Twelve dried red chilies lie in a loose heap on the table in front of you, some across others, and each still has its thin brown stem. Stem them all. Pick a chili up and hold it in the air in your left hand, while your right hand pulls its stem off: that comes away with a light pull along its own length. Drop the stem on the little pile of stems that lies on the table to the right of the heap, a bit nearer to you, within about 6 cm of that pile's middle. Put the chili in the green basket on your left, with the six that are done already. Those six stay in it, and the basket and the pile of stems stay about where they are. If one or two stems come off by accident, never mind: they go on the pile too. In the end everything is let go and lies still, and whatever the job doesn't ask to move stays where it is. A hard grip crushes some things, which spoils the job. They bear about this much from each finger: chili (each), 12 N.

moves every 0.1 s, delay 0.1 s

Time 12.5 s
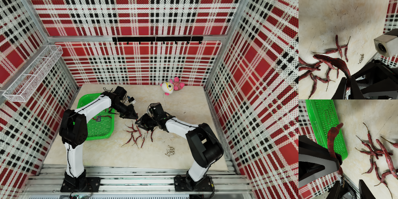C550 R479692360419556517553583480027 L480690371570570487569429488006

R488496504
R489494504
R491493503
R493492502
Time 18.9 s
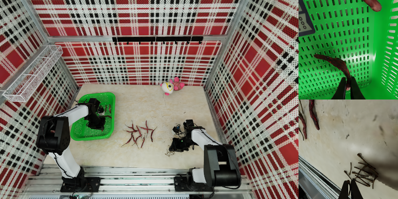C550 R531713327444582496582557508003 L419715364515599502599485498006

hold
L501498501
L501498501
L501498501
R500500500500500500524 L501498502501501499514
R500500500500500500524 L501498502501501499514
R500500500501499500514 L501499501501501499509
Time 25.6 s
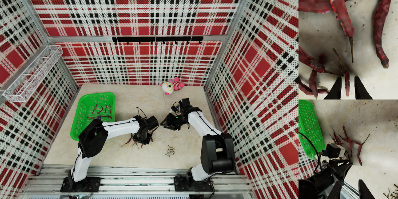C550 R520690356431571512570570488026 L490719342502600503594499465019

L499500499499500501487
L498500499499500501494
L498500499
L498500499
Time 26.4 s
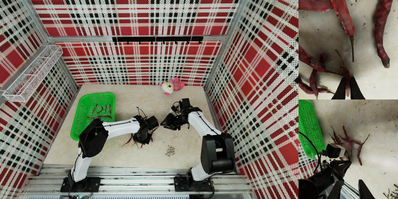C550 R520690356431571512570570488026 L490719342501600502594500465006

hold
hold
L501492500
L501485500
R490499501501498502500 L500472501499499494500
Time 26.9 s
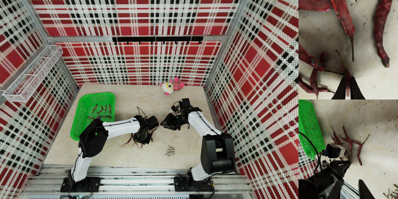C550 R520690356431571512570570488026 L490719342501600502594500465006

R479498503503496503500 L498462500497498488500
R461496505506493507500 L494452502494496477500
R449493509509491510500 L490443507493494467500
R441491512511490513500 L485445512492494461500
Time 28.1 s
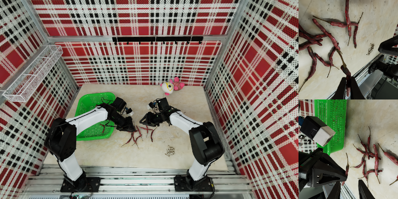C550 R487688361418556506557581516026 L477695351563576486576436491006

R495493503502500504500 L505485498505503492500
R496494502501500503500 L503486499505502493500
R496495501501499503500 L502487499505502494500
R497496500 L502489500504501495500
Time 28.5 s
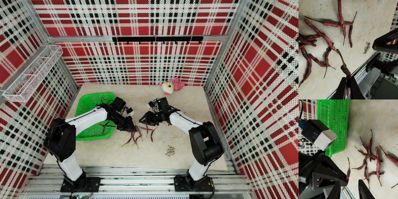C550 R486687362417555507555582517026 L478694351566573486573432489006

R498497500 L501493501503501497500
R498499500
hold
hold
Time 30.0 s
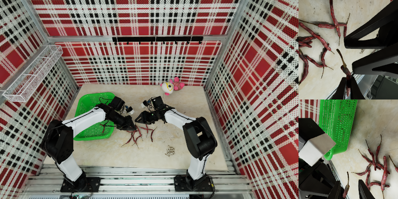C550 R479689363416554502552581528026 L478691351569571488570430485006

R493504499500497499500
R495505498
R495506497
R497505498
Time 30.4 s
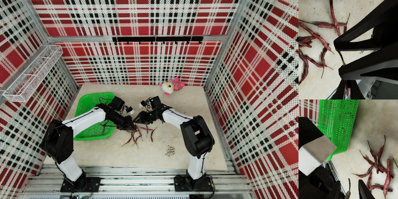C550 R476690363416554500551581530026 L478691351569571488570430485006

R499503499
hold
hold
hold
R500501501501499499480
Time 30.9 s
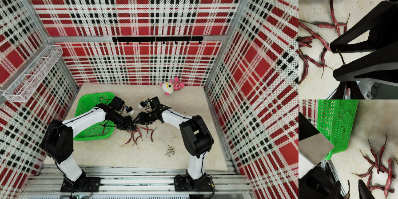C550 R476691363416554499551581529026 L478691351569571488570430485006

R500500501501499499480
R501501501501499499490
R501502499
R501502499
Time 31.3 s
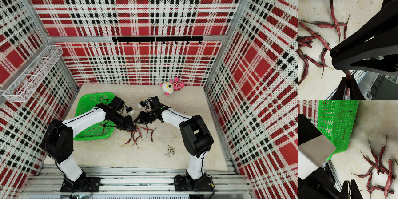C550 R475691363416554499551580531003 L478691351569571488570430485006

R501502499
R501502499
R501502499
R501502499
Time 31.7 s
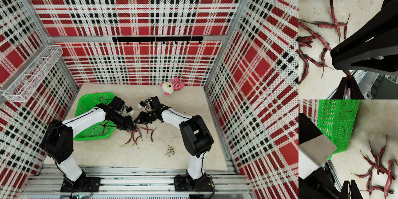C550 R475691363416554498551580531003 L478691351569571488570430485006

R501502500
R501501501
R501501502
R501501504
R501500507
R501500510
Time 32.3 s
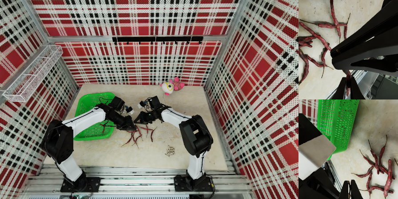C550 R475691363416555498552580531003 L478691351569572488570430485006

R501498513
R509494510
R518489508 L502499499
R534487501500502500500 L493496500499500502500
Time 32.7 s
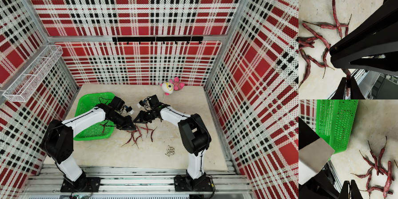C550 R475691364417555496552580530003 L478691351569572488570430485006

R548486495499504497500 L482494502500498505500
R563492482498506492500 L462491506500496511500
R576504471496508487500 L442493508499493518500
R583519458491509483500 L415498512498488527500
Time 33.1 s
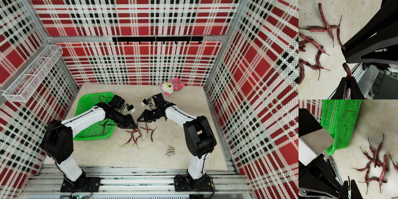C550 R485687362417555497552580532002 L477688352570571488568429482006

R576525451491507483500 L410493513501490527500
R565525445492504485500 L415490508504495526500
R563524445493503485500 L415490507504498526500
R562524449494504486500 L413496507504498526500
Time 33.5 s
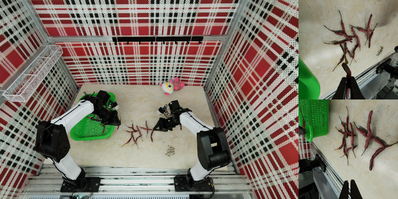C550 R509694349427568499567572519002 L451688359551586495586449494006

R560525451494504486500 L412500508504498526500
R550529454494502487500 L422519506503498526500
R542532459494501488500 L432533506503499526500
R531532467495500491500 L454547504502500520500
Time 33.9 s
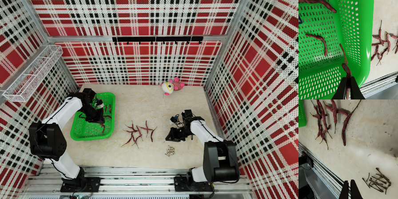C550 R527701337437577499577563510002 L425691362530595500595470499006

R524532473497500493500 L468555505502501514500
R516525481499500495500 L480551508503501509500
R511521487 L486546511504501506500
R506512494 L491533513505501504500
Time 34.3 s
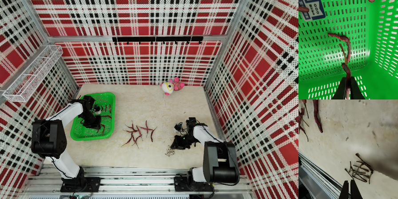C550 R534711329442582495581558507002 L417707360518598498598482500006

R504507497 L493525512505501503500
R502504497 L494515510505501502500
R502503496 L495508507503500502500
R501503495 L495505505
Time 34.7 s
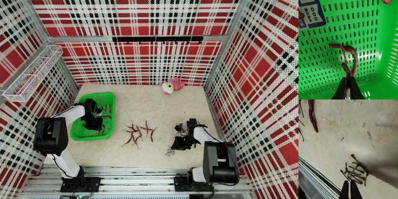C550 R535712329443582497582557509002 L416714363517599501599483498006

R501503494 L495504503
R501502495 L495503502
R501501497 L495503501
L496503500
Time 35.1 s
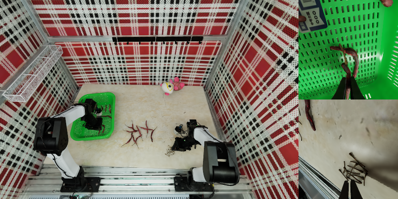C550 R535713328443582496582557508002 L415714363517599502599483498006

L497502500
L499501500
L499501499
hold
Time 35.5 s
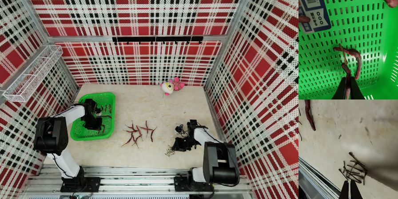C550 R535713328443582496582557508002 L415715363515599502599485498006

hold
hold
R498491501501500502525 L501490499
R497483501503500503525 L502479499
R491470506505500505514 L503461500501501499500
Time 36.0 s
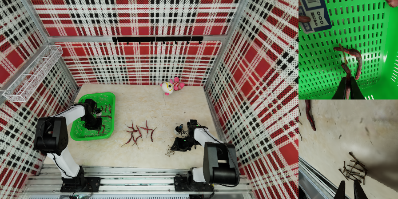C550 R535712328443582497582557508026 L414714363515599500599485499006

R484461510506500508500 L505443502502501498500
R470456521508500510500 L517426499502502491500
R458456526508500512500 L528417493501504485500
R447460532509500514500 L553434483499506480500
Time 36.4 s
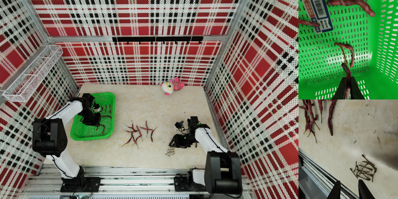C550 R531703331440580504579559514026 L416701365518598503598482498006

R442463540510502515500 L572453474496507477500
R439464546512503515500 L588476469495507475500
R438464551513504516500 L592486472495506474500
R440465552513504515500 L589492476497503474500
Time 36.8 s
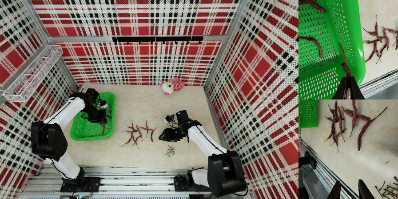C550 R514694339431572508572566522026 L435690360535594497593465490006

R442466551513504515500 L587493483498502474500
R446470546513503514500 L581492489501501475500
R449474542513503513500 L575490493502500476500
R456481536512503511500 L563491495502500478500
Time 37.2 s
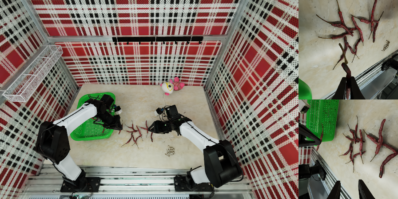C550 R499689350424563515564572527026 L459693352552585489584447488006

R460485533511503510500 L555490497501500480500
R468487528510503508500 L544490499502500483500
R473489525510503507500 L536491500501500486500
R480487520509503506500 L525492500500500490500
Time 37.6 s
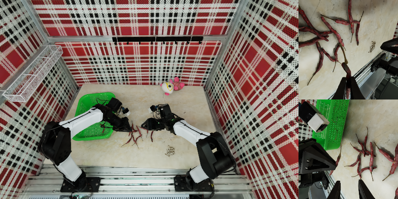C550 R489689355420557518560574530026 L473694350563577490576436487006

R486487517507502505500 L517492500500500492500
R490488513506502504500 L512492499500500494500
R491491511505501503500 L510493498500501495500
R492492510504501502500 L509493497500501496500
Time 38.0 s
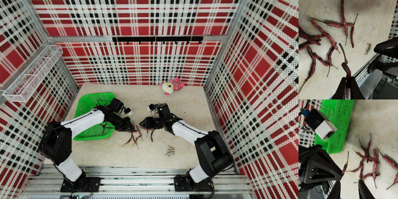C550 R487687358419554522558575533026 L476694351566574491573433488006

R492493509504501502500 L509493497500502496500
R493493508503501502500 L508493497500501496500
R494493506503500502500 L505495498500501497500
R497495505 L503496500
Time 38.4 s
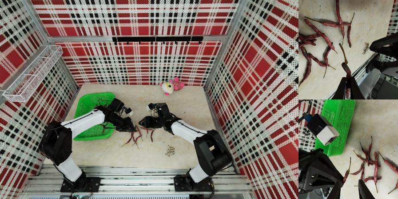C550 R485686359418552523557575534026 L478693350569572490571431487006

R499498502 L501497500
hold
hold
hold
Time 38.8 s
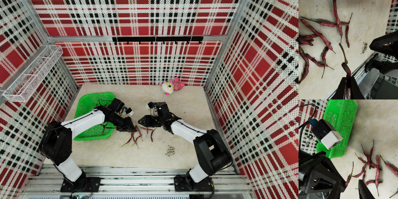C550 R485685360418551524557575535026 L478692350569572490570430487006

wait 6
R495507502495501500500
R490513504490501500500
R486516506490500500500
R484513505492499500500
R485507503495498500500
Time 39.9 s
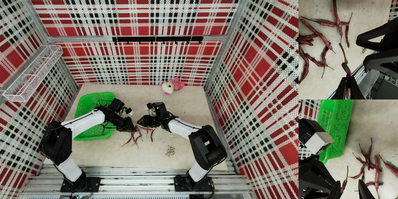C550 R482691362419554521558576529026 L478692350569572490570430487006

R486502502497498501500
R489501501498498501500
R491502500
R491502500498498501500
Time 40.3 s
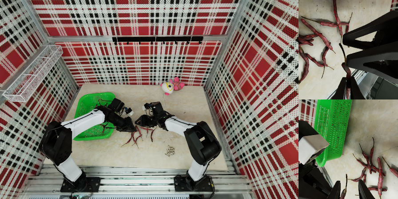C550 R479693363419555518558576528026 L478692350569572490570430487006

R491501500
R492498501
R495497500
R496496501
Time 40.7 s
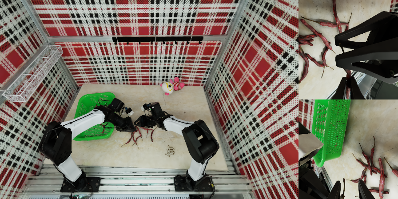C550 R478695363419556516558577527026 L478692350569571490570430487006

R496496501
R496495501
R496496501
R497496500
R498498500
hold
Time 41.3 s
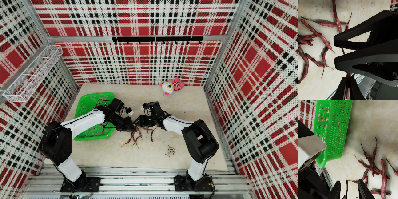C550 R477694363418555516557577528026 L478692350569571490570430487006

hold
hold
hold
R500499500500500499480
R499498499500500499480
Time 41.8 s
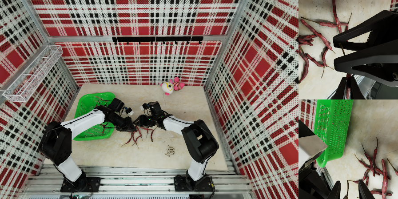C550 R476693363418555516557578527021 L478692350569571490570430487006

R499499499500500499490
hold
R501501499
R501501499
R501501500
R501501501
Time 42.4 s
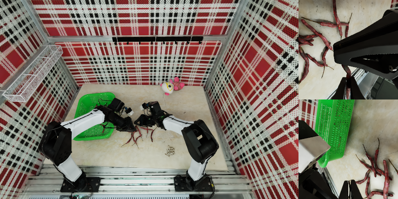C550 R476693363418555515557578528003 L478692350569572490570430487006

R501500504
R501500506
R501500510
R501500513
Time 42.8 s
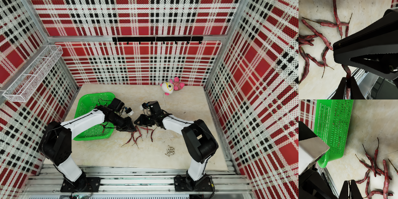C550 R476693363418556515558577527003 L478692350569572490571431487006

R502499512
R502498509 L501499499
R502499505
R503500503
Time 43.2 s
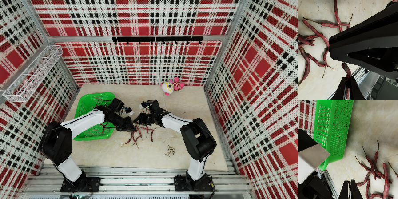C550 R475693365418556515558577527003 L478692350569572490571431487006

R503501503
R503501503
R503501503
R502501502
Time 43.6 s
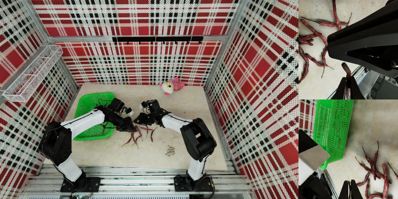C550 R475693366418556515558577527003 L478692350569572490570430487006

hold
hold
hold
hold
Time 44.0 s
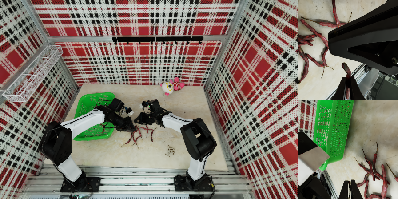C550 R476693366418555515557577528003 L478692350569571490570430487006

hold
hold
R509497497 L491499502500499503500
R517493495 L481497503500498506500
R532490488498500498500 L465494506500497510500
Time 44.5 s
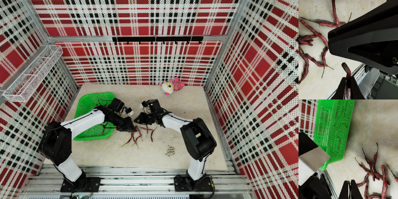C550 R476692366418555516557577528003 L478692350569572490570430486006

R542487480496500496500 L450492510501496515500
R552490467494499493500 L434492512502495519500
R558498458492498491500 L424495509501495523500
R563512448489498488500 L416501506500495526500
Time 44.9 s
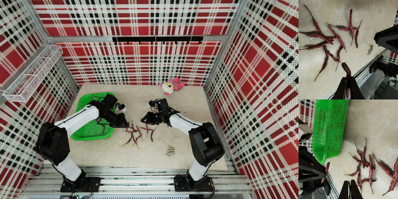C550 R489689364420558517560576525003 L464689355562578495578438489006

R564522443486498486500 L412504505499496528500
R564525440485497485500 L411508504499497529500
R563525438485497486500 L411509504498497529500
R561525439486497486500 L419525502497497529500
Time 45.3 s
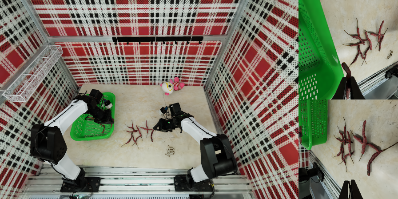C550 R512695350429570511570569516003 L436688362540591504591460494006

R558526439486496486500 L427539501496497528500
R549529445487496487500 L447554498495498522500
R541531450488495488500 L462563496494499516500
R530532457489495490500 L475559497496500510500
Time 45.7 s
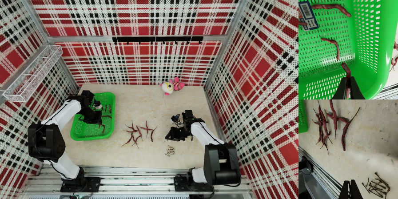C550 R527702339436577505577563509003 L421697363523597504597477497006

R523530465491496491500 L483551501498500507500
R515525473494496494500 L487539502499500505500
R511522478495497496500 L490532501499499504500
R507514484496498497500 L491523498498499504500
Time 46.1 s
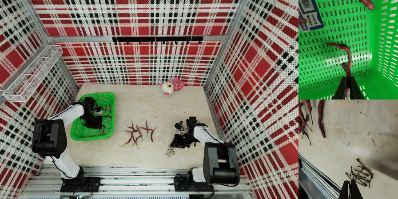C550 R533710332441581499581559508003 L417710363519598504598482496006

R504508488497499498500 L492517496497499503500
R503504489497499498500 L492513494496499503500
R502503488496499498500 L492513492495499503500
R502503487495500498500 L492513491495498503500
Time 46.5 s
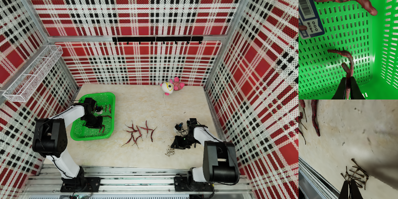C550 R534712331442581500581558510003 L417712365518598506598482495006

R502503487495500499500 L493513490494498503500
R501502488495500499500 L494511490495498503500
R501500491496500499500 L496507493496499502500
R500499494 L497502496
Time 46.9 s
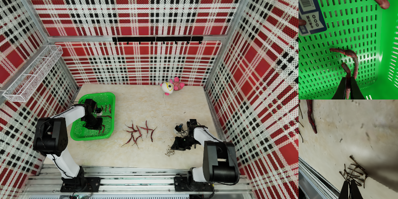C550 R535713329443582497582557508003 L416714363516599503599484496006

R500499497 L498500499
hold
hold
hold
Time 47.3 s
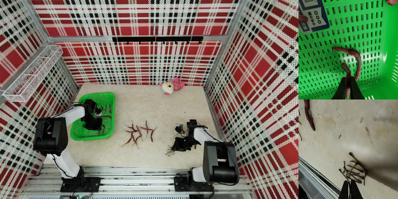C550 R535713328443582496582557507003 L415715363516599502599485497006

hold
hold
L501499502
L501499502
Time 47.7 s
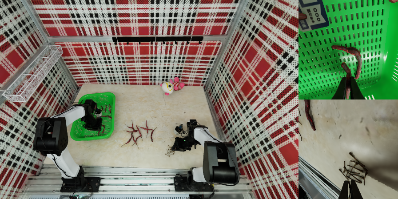C550 R535713328443582496582557507003 L415715362516599502599485497006

L501499502
R500500501500500500524 L501498502501500500514
R500500501500500500524 L501499502501500500514
R500500501500500500515 L501499502501500500509
hold
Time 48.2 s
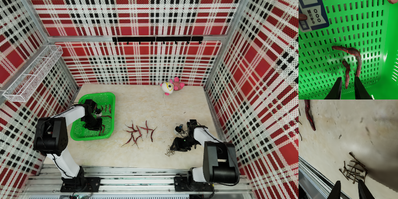C550 R535713328443582496582557507026 L415715363516599502599485497019

hold
hold
R499492502500502501500 L501489501501503500500
R498484502500503502500 L502479501502506501500
R494471508501505504500 L502461499503510502500
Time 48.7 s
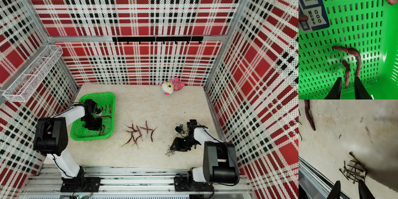C550 R535713328443582496582557507026 L415714363516599502599485497019

R489462515501506505500 L503448496504514502500
R478459526501508508500 L513433490505520503500
R469460532499510509500 L523426484505524504500
R462466537498511510500 L543443471503526505500
